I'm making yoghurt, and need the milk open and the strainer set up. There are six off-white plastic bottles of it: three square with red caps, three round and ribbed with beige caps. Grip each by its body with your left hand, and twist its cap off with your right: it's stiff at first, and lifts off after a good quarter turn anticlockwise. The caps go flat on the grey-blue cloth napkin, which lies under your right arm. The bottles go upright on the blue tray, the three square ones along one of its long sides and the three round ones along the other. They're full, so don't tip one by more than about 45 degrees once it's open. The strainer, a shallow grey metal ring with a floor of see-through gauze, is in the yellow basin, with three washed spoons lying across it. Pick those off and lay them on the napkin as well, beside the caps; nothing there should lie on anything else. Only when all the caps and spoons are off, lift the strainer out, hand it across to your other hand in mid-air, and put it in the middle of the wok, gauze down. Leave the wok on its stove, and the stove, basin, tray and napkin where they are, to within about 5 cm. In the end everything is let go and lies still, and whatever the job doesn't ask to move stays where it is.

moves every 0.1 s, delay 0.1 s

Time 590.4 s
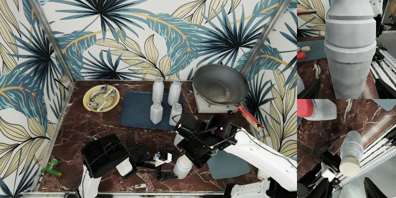C552 R540662309486599507566514426058 L537698311598512487487499401089

L511500502
L510501503500499500500
L510501504
L512501503
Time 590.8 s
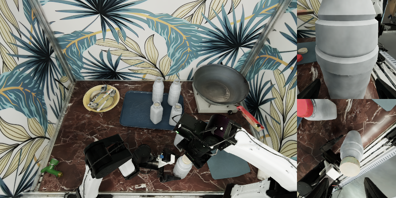C552 R540662309486599507566514426058 L540699310598512486486499401089

L513500502
L512500502500500500500
L509500503
L506500504
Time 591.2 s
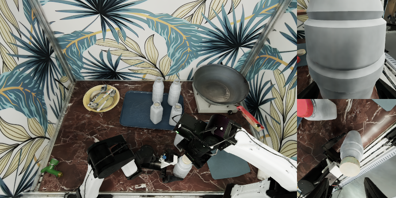C552 R540662309486599507566514426058 L542699310598512486486500401089

L504501503
L503501503
L503501503
L503501503
L503501503
L502501502
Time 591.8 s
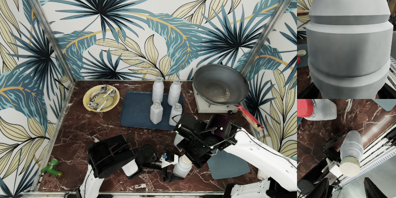C552 R540662309486599507566514426058 L543698310598511486486500401089

L501502501
hold
hold
hold
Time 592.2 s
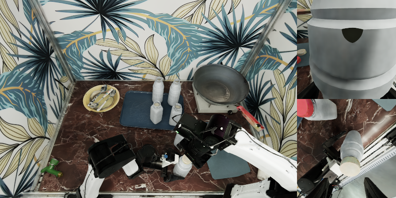C552 R540662309486599507566514426058 L543699311598512486486499401089

hold
hold
R503502501500500499500 L500499500500500499460
R506504502499500498500 L500499500500500500460
R506509502498500496500 L500499500500500499460
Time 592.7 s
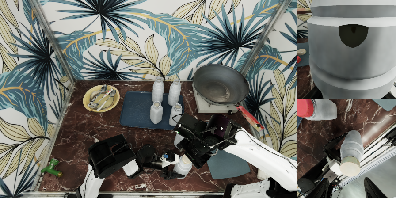C552 R540662309486599507566514426058 L543699310598512486486499401059

R505513501497499494500 L500499501500500500460
R505513500497499494500 L500499501500500500460
R505516500496499492500 L500499501500500500460
R505517500495499491500 L500499501500499500460
